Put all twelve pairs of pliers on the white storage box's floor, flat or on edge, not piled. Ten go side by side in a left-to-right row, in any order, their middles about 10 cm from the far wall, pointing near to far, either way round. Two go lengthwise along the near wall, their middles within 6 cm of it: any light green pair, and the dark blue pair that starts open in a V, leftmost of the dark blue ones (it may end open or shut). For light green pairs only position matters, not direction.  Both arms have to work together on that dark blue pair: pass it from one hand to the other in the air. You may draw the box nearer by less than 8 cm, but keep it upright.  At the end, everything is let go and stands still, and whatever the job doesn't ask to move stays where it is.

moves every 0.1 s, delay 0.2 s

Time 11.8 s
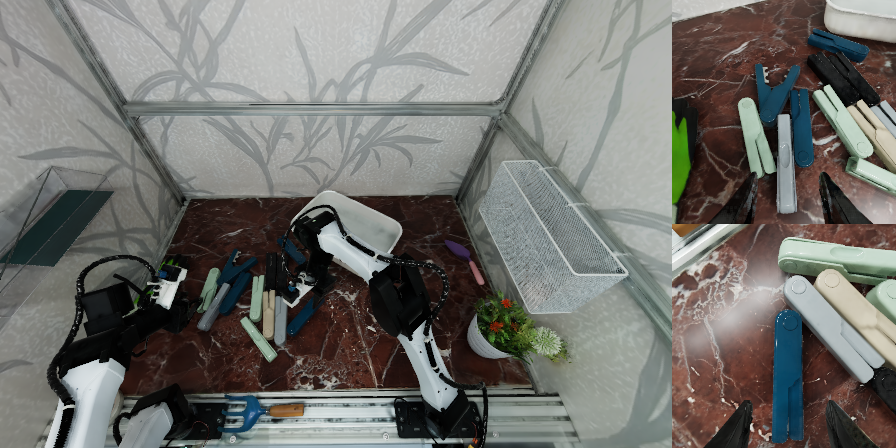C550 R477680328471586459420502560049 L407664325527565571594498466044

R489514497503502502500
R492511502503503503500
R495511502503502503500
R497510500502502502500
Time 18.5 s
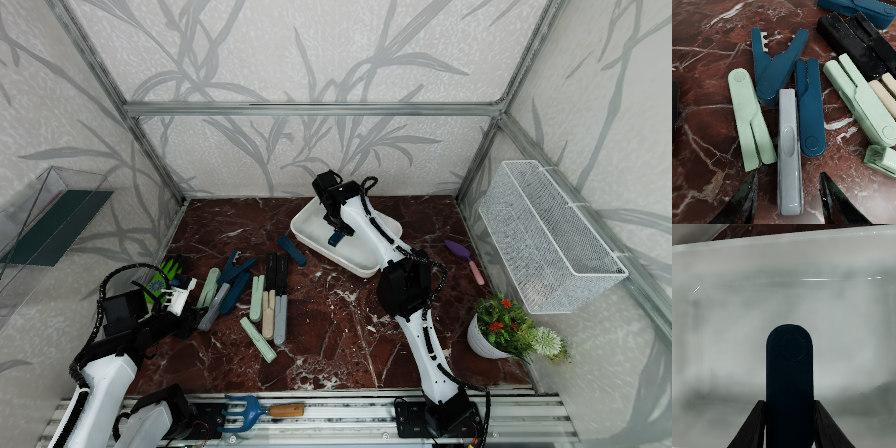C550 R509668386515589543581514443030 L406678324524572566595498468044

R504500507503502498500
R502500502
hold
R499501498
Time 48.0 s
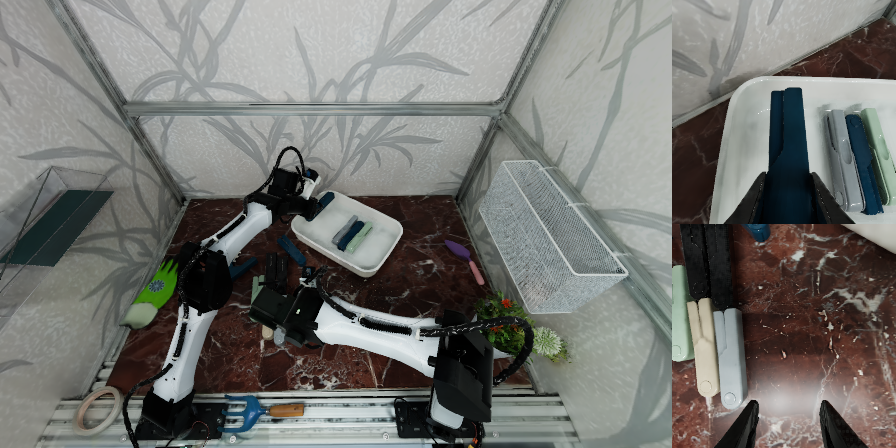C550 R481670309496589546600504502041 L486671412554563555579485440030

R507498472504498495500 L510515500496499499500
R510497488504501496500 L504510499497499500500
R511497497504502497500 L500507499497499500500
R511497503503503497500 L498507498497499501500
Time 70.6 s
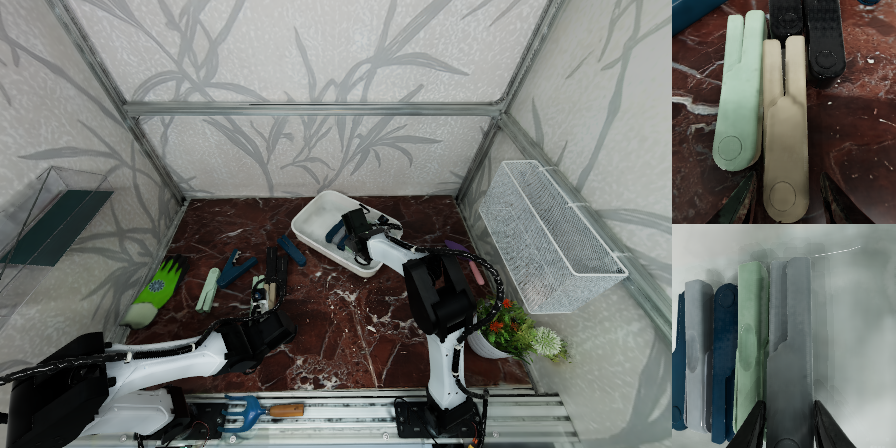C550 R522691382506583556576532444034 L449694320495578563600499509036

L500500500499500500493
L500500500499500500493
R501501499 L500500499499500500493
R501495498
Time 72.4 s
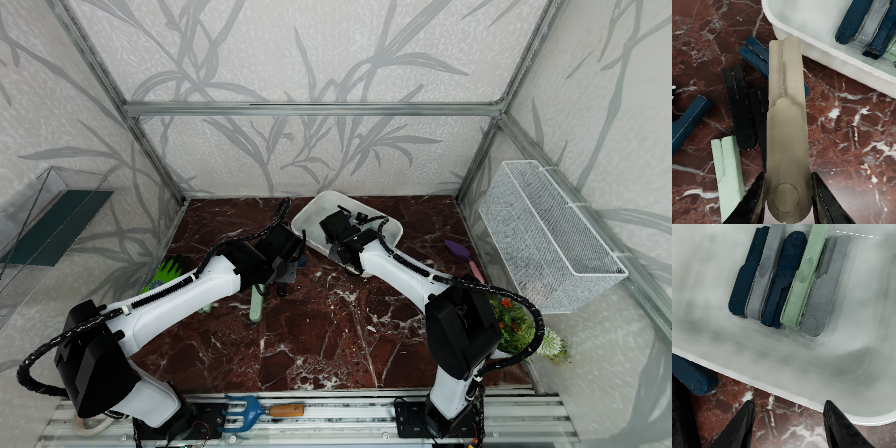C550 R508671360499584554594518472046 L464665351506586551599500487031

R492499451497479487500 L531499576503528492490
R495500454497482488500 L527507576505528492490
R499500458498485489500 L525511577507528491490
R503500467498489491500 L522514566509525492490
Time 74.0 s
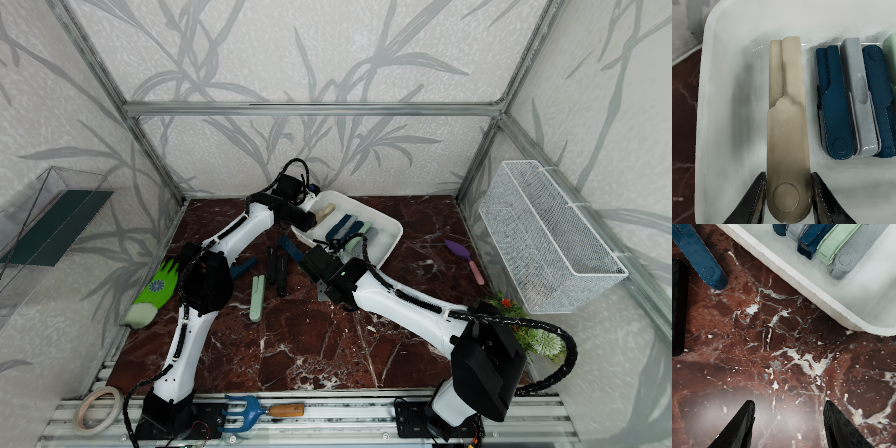C550 R502670336498587549600498507046 L478679402540580544579494438031

L502497502
L501498501
hold
L499502499
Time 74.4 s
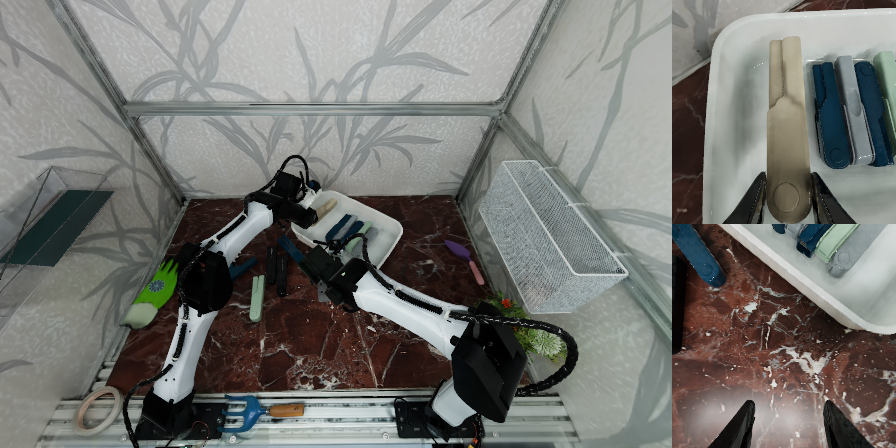C550 R502670336498587549600498508046 L479676403543578546578494437031

L499503499
L499503499
L499503499
L499503499
L499503498
L499503498
L499502499
L499502498
L499502499
hold
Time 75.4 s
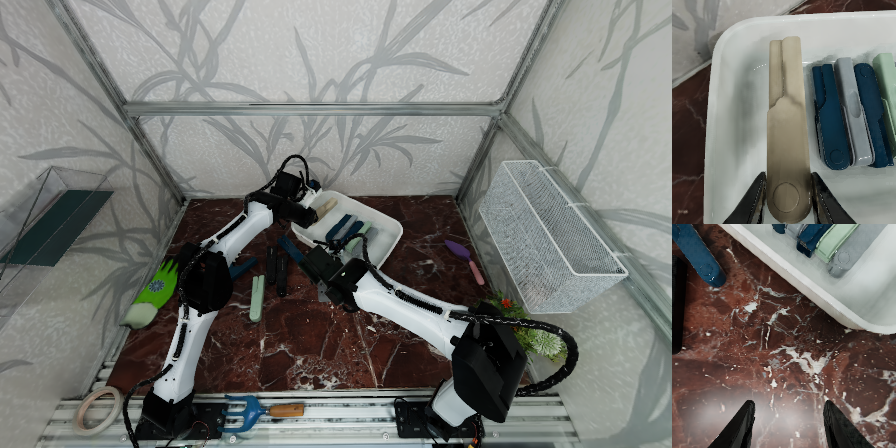C550 R502670336498587549600498508046 L479676403543578546578494437031

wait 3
L508513503498499499504
L516524505497499497500
L520530506497498496490
L516524503497498496490
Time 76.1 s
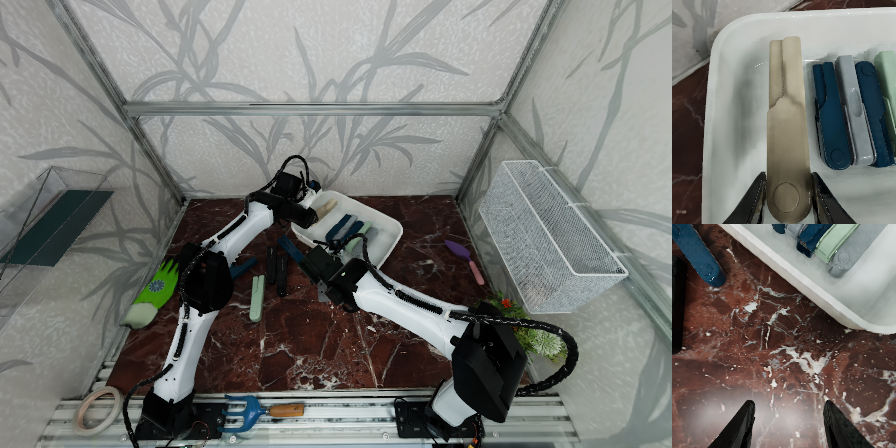C550 R502670336498587549600498508046 L480679405543578545578493438031

L518514503500499496490
L519504505503500496504
L518501507504500496500
L515502506503500496490
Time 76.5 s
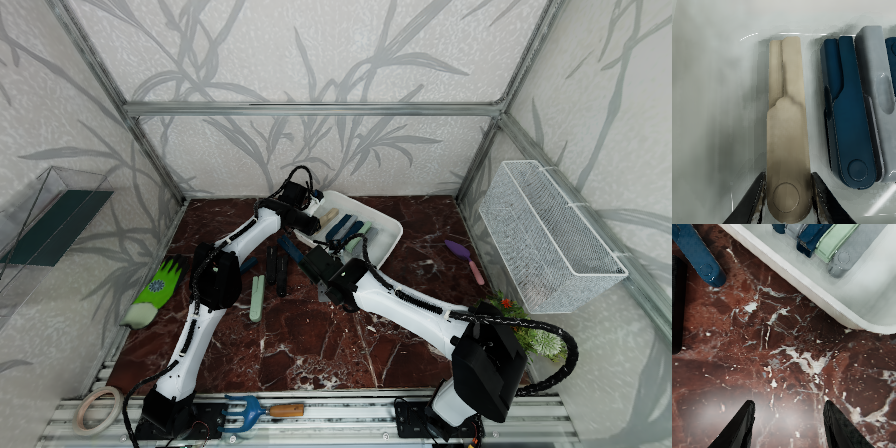C550 R502670336498587549600498508046 L482689404542581541579490439031

L511503505503499497490
L510499503503499497490
L511496501503499497504
L513497497
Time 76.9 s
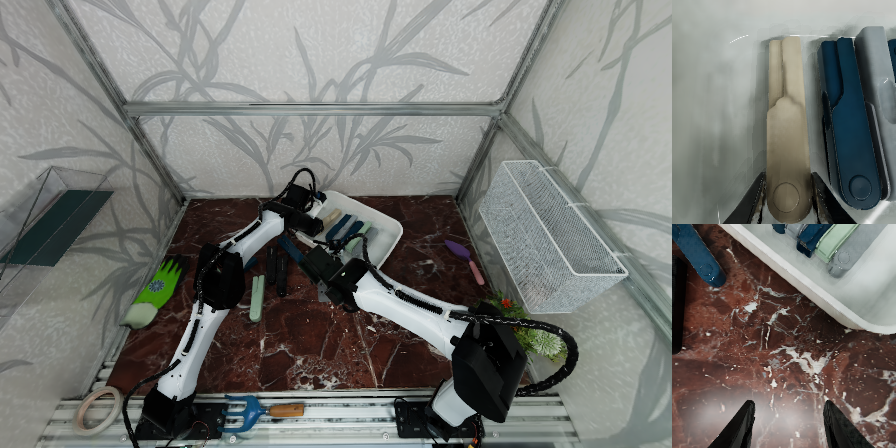C550 R502670336498587549600498508046 L484692405543580543579490439031

L513498494501500498490
L514495493
L512493495
L508492495501499499504
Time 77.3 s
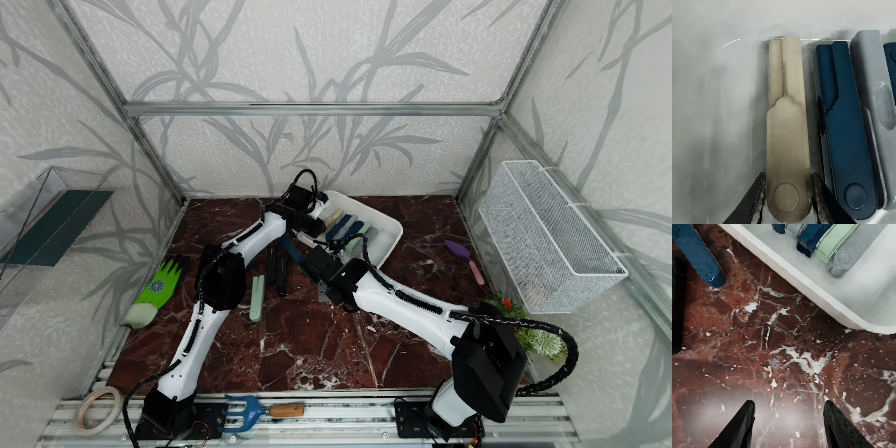C550 R502670336498587549600498508046 L486692405544579543578490439031

L506492496
L505492496500499499490
L505492496
L505492497
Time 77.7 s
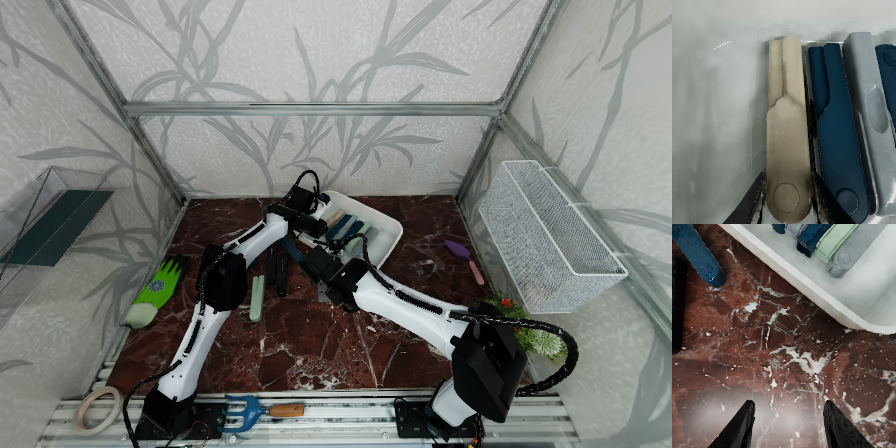C550 R502670336498587549600498508046 L488693405544578543578490439031

L504492497501500499504
L503492497
L502492498501500499490
L501492499
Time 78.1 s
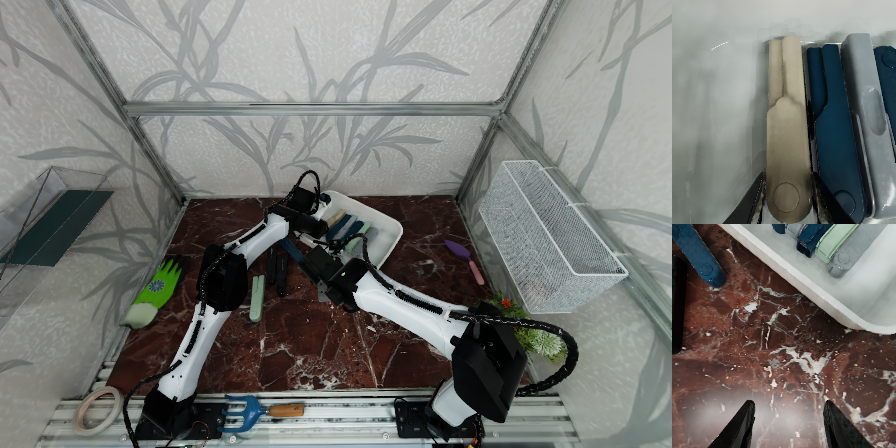C550 R502670336498587549600498508046 L488693404544578544579490439031

L501493500
L500493500501500499504
L500493501
L501494501501500499490
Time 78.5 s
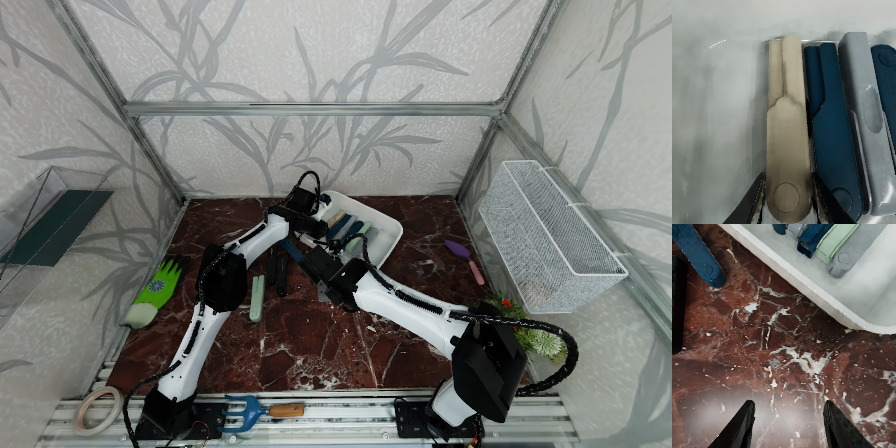C550 R502670336498587549600498508046 L488692404544579544579490440031

L501496501
L501498501
L500499501500500500504
hold
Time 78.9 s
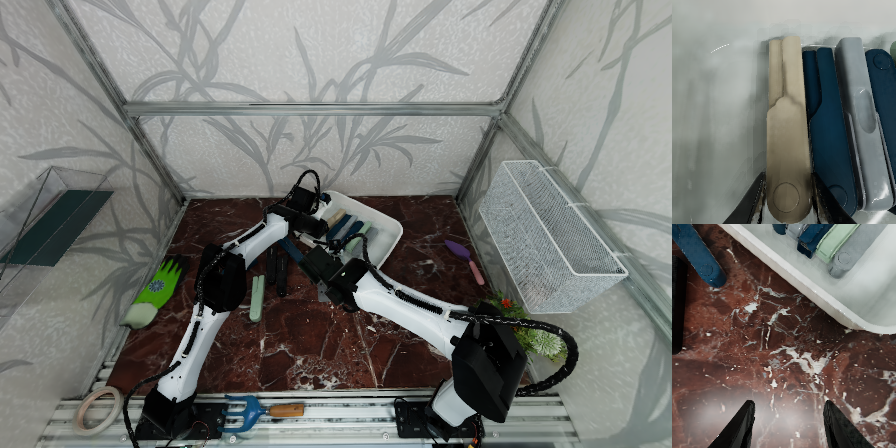C550 R502670336498587549600498508046 L488691403544578544579490440031

L500499501500500500490
hold
hold
L500498502500500500504
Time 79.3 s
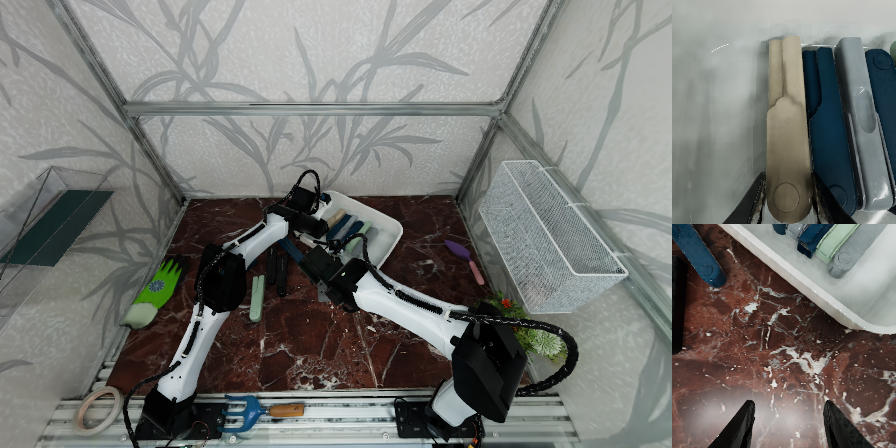C550 R502670336498587549600498508046 L488691403544578544579490440031

L501498502
L501500502501500500490
L500505500
L499508499
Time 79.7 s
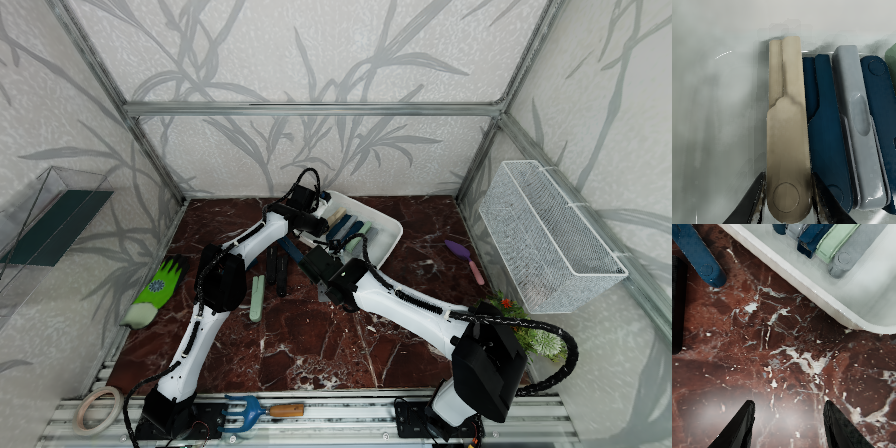C550 R502670336498587549600498508046 L489689404545577545579490439031

L499508499499500500504
L498493500
L497478501499500500490
L487471501500500501490
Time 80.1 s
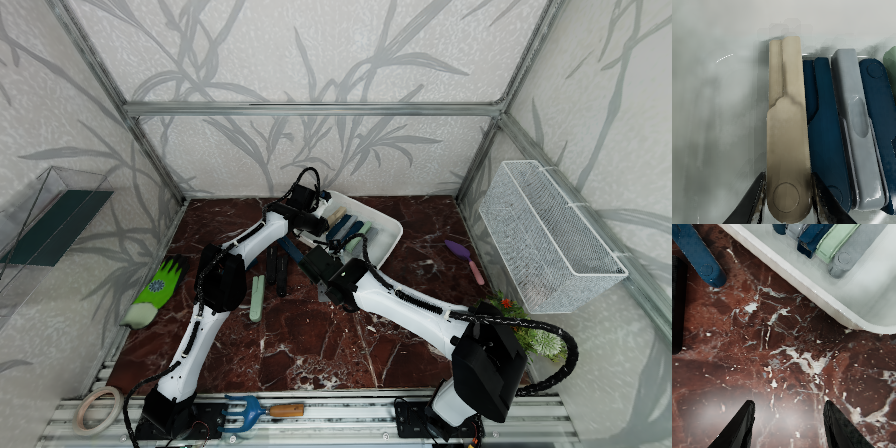C550 R502670336498587549600498508046 L489689404545577545579490439031

L478471502501501502490
L469482496500501504504
L462481497500501505500
L469481499501500503490
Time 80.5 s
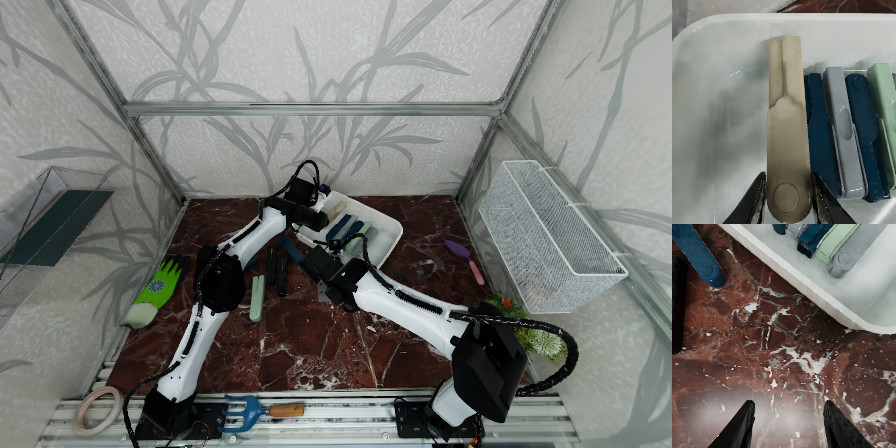C550 R502670336498587549600498508046 L488682404545577546579491439031

L482482501
L493489498
L497495497500502501504
L497496498
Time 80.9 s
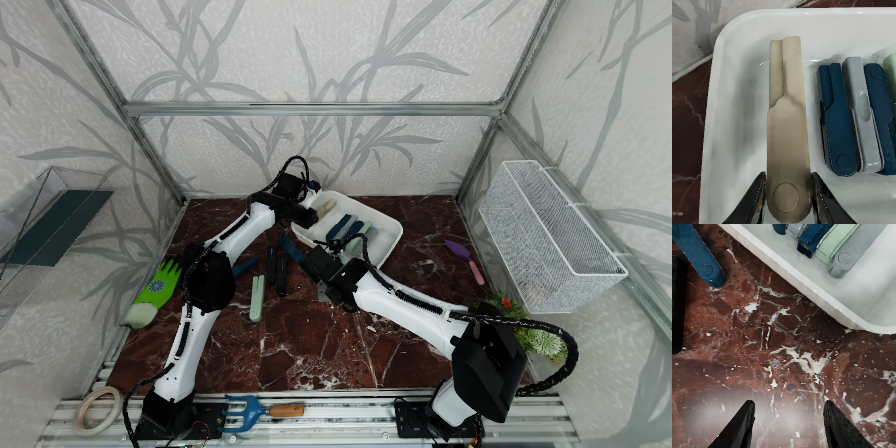C550 R502670336498587549600498508046 L479678405542578546580493440031

L497495498500501500490
L499494498
L499494499
L499495499501501500504
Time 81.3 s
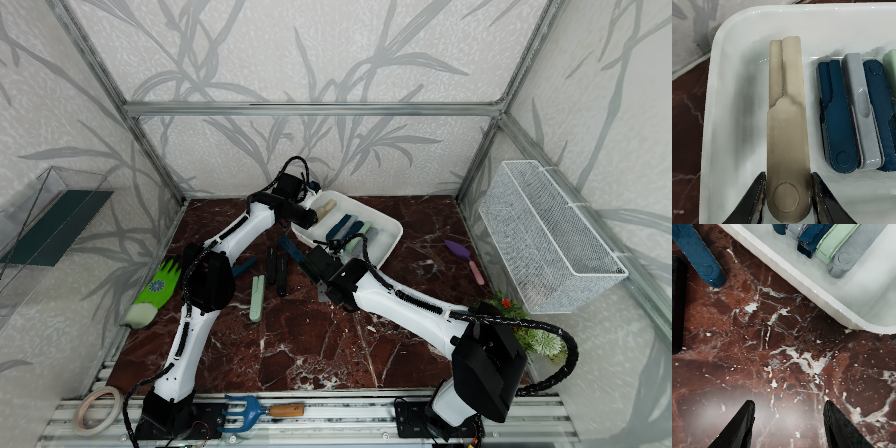C550 R502670336498587549600498508046 L479678404542579546579494439031

L499497500
L499500500500500500490
hold
L499502501
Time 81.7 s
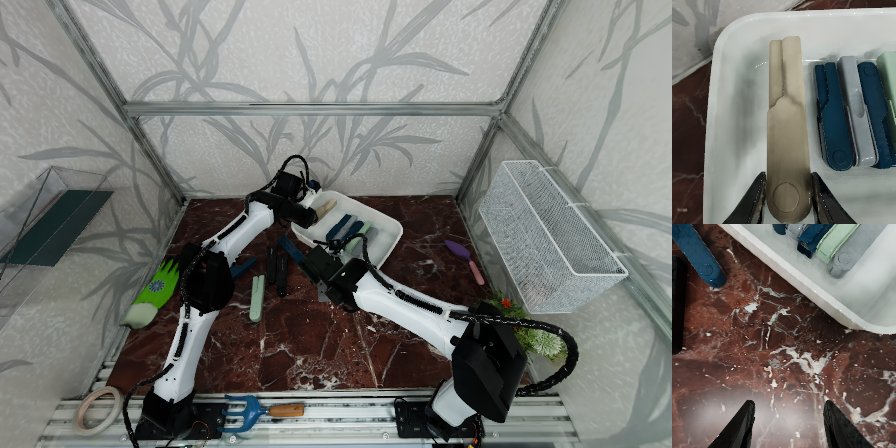C550 R502670336498587549600498508046 L479676404542578546578494438031

L499502501500499500504
L499502501
L499502501500499500490
hold
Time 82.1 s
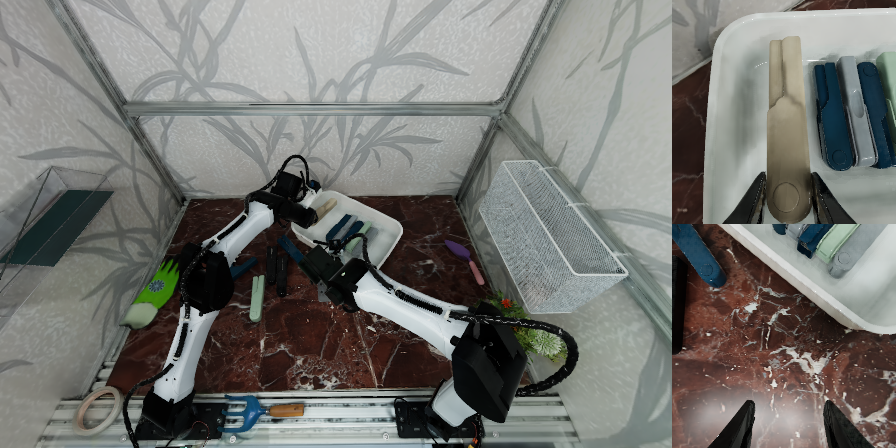C550 R502670336498587549600498508046 L479677403542578545578494438031

L499499502
L499499502500500500504
L499499502
L499498502501500500490
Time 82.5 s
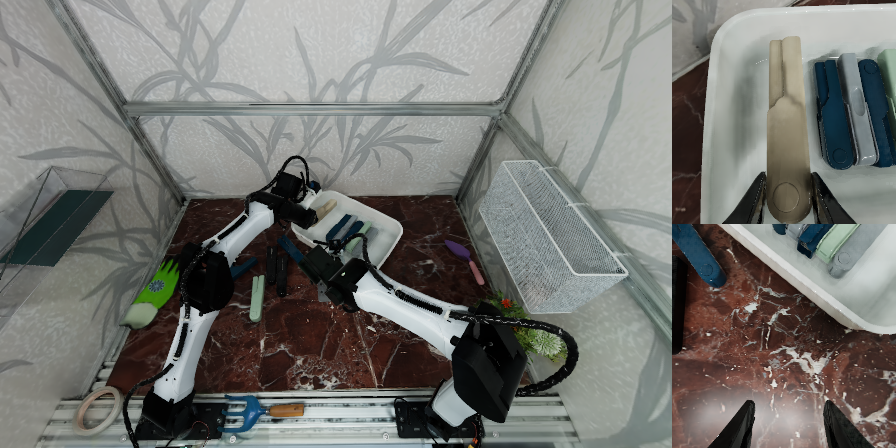C550 R502670336498587549600498508046 L479677403542579545578494438031

L500498501
hold
hold
L501498501
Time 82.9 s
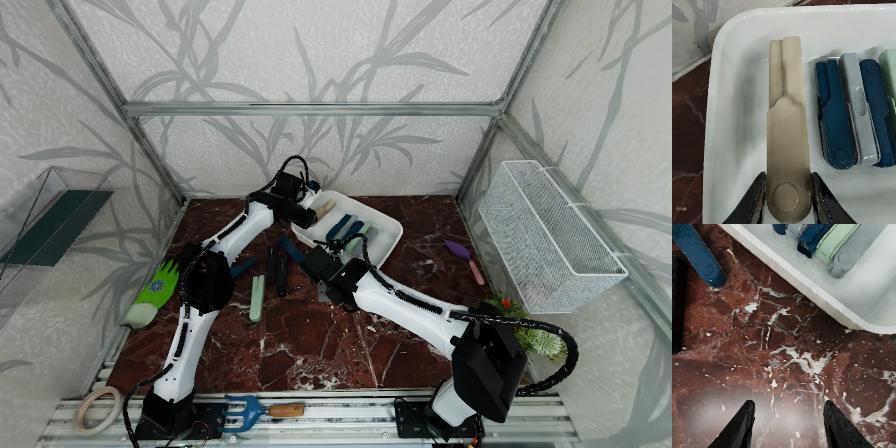C550 R502670336498587549600498508046 L479677404542579545578494438031

L509511504499499498490
L517521506498499497490
L522530508498499496490
L520536506496500497504
L518545501494500499500
L518543498495501500490
L518536498497501500490
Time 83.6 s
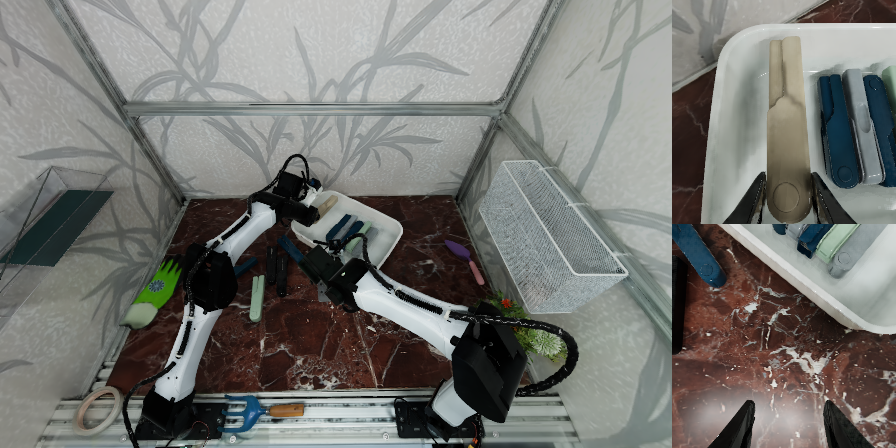C550 R502670336498587549600498508046 L481680407543577547580492440031

L515532499
L511532499
L507532498497501501490
L505534496495501501490
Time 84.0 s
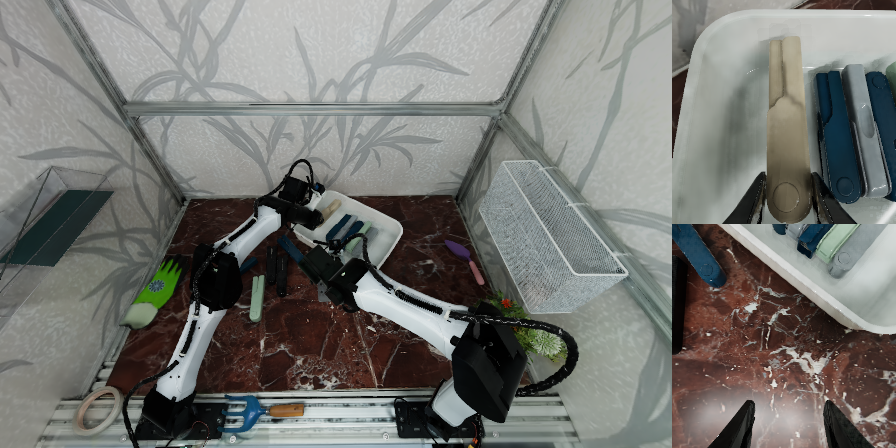C550 R502670336498587549600498508046 L484682407545576547579491440031

L506535493494501502490
L508535491494501502490
L510534490494501502490
L512534488494500502490
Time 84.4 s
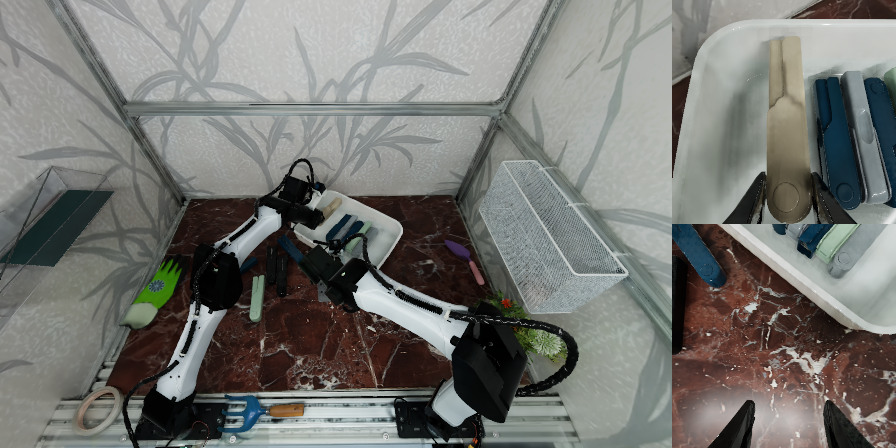C550 R502670336498587549600498508046 L485682408545575549579491440031

L514532487495500502490
L513531487495500502490
L509526491496500502490
L506519495497500502490
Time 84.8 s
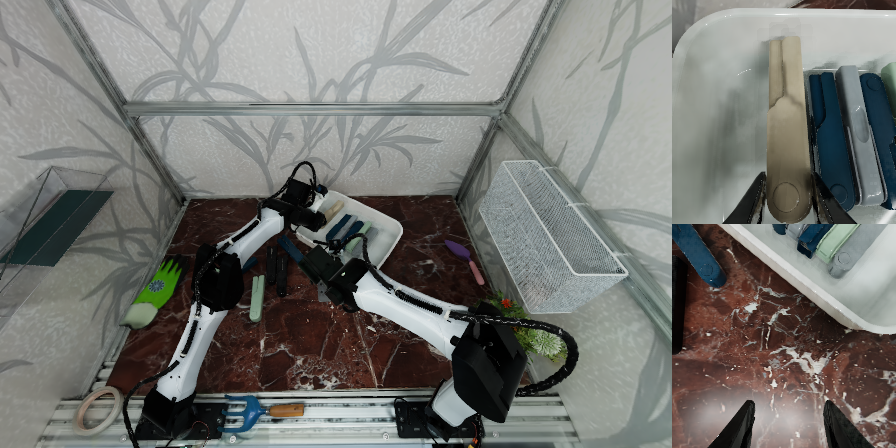C550 R502670336498587549600498508046 L487686405546576546579490439031

L503518497
L503518497
L503518497
L503518497
L503517497
L503516497
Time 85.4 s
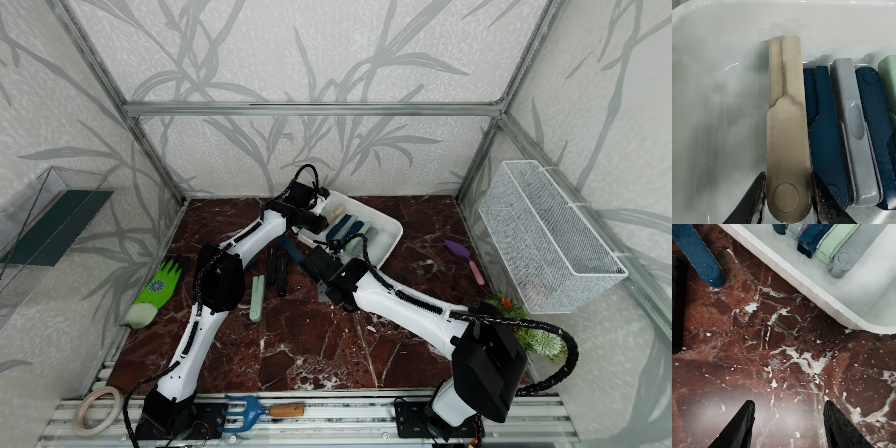C550 R502670336498587549600498508046 L488686405545576546579489439031

L502512498
L501505499
hold
L499496501
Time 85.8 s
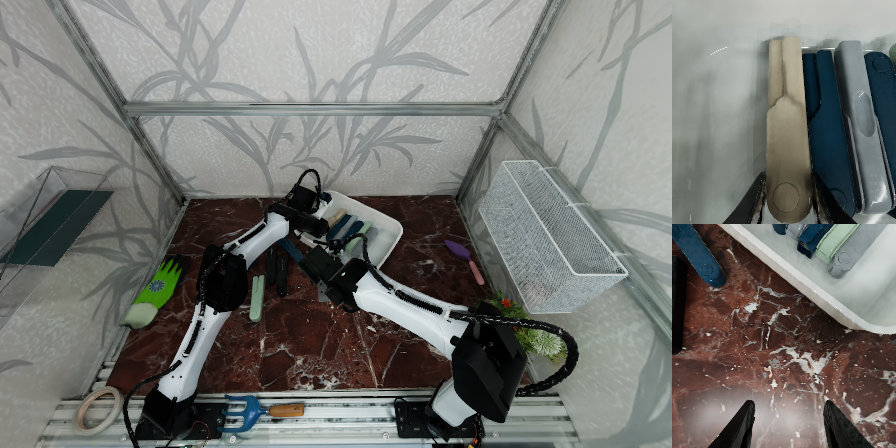C550 R502670336498587549600498508046 L489691404544578544579489440031

L499496501
L500496501
L500496501
L499497501
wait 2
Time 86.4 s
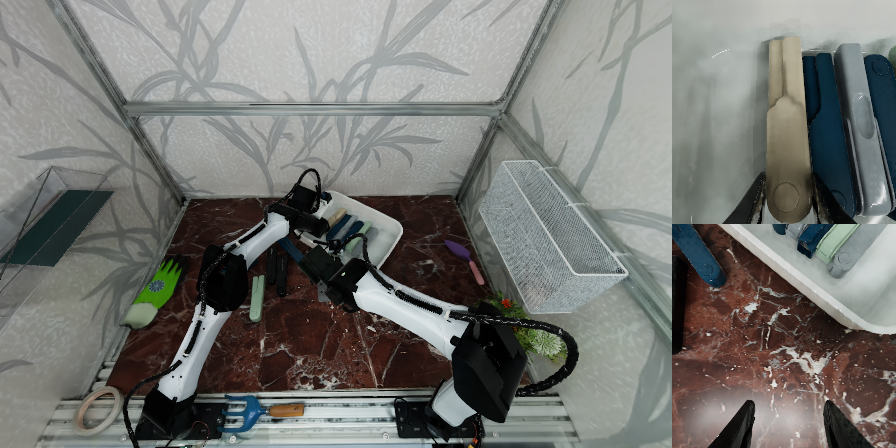C550 R502670336498587549600498508046 L489690404544578544579489440031

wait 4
L500501499500500500516
L500501499500500500516
L500500499500500500512
hold
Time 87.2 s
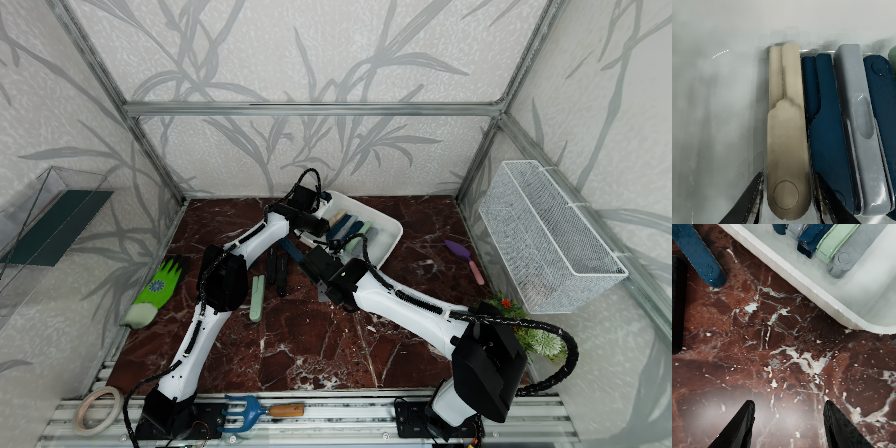C550 R502670336498587549600498508046 L489690404544578544579489440040

hold
hold
R496500502 L498489498
R493499504 L497477498
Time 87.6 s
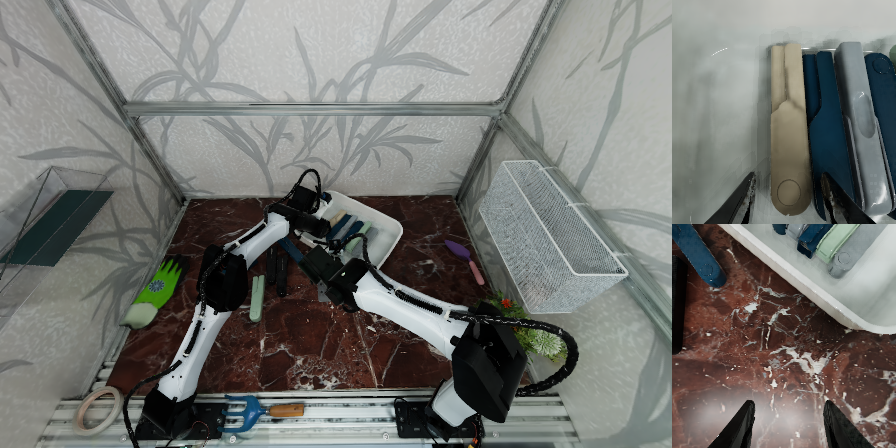C550 R502670336498587549600498508046 L489691404544579544579489440047

R485498507 L489460493501499499500
R478497511 L481444488502497499500
R473498513 L462438480504493499500
R472501513 L444442477506489499500
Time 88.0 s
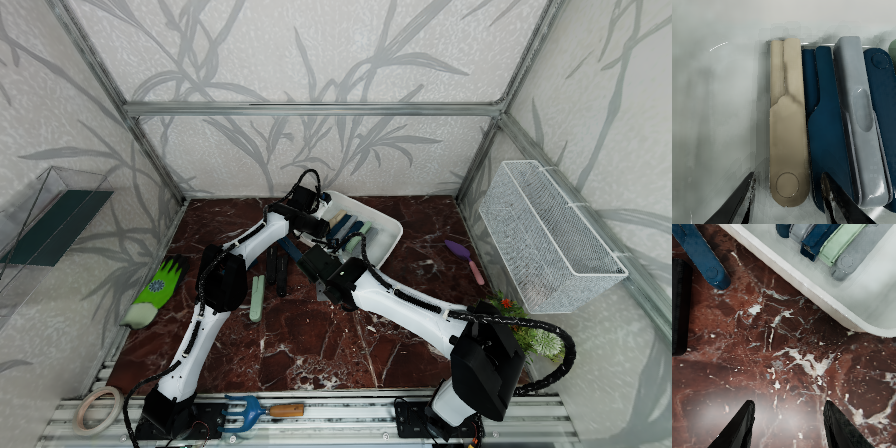C550 R498669338496587550600499509046 L488687401543579543579489440047

R472503512 L429457476507485499500
R472504511 L426467481509483498500
R473505510499502498500 L428476480510483498500
R474506510499502498500 L432479477510483499500
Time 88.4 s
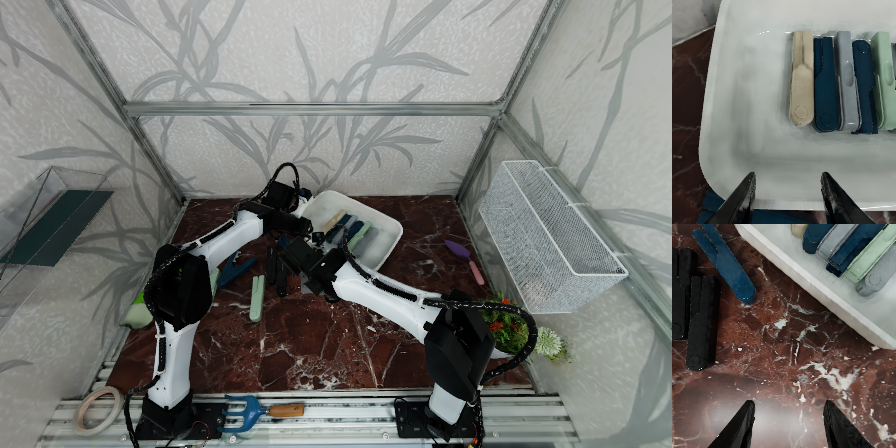C550 R489668341495587550600500509046 L471675391539579548585490447047

R474508510499502498500 L435480475511484499500
R473510509499502497500 L436480474512484499500
R473512508498502497500 L435485471511484499500
R473513507498502497500 L435490469511484500500
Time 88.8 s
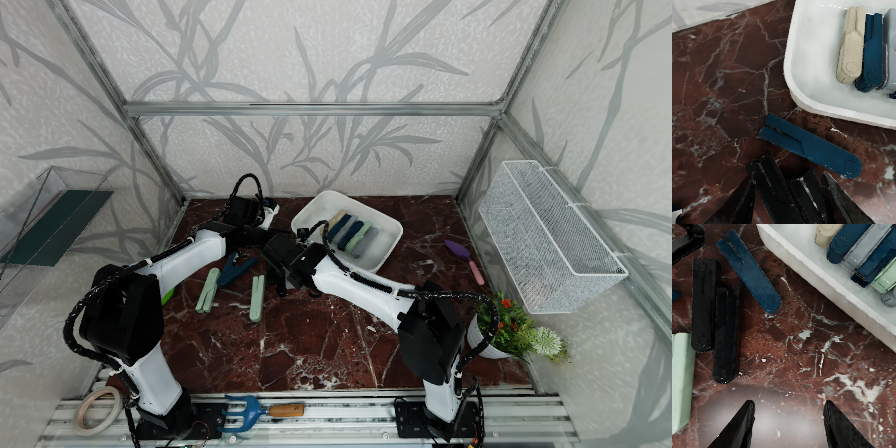C550 R480669345495587550600501509046 L447673379529577557592493462047

R474515506498502497500 L437497467510484500500
R475517505499502497500 L439501465509485500500
R475519503499502496500 L440505464509485501500
R475521502499502496500 L441508463509486501500
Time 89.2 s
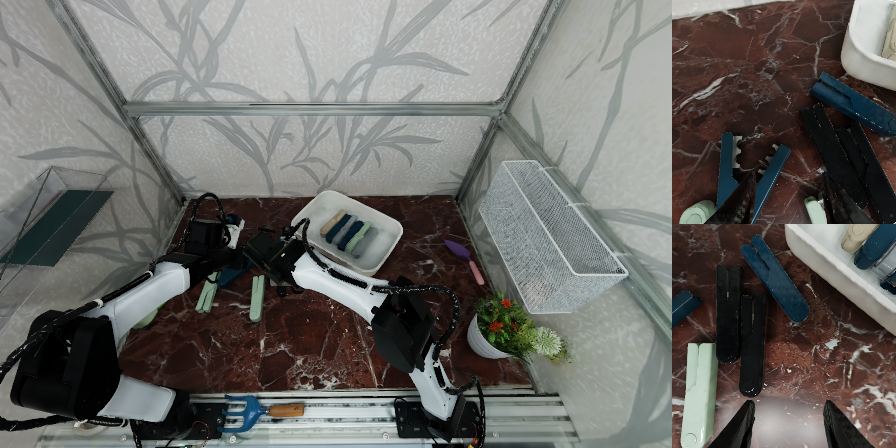C550 R468671348494587550600501510046 L423674363517573567598495480047

R479520502499503497500 L450508467508489502500
R483520501499503497500 L458507472507492502500
R490517501499503496500 L471504482507496502500
R492515501499502496500 L479503486506499501500
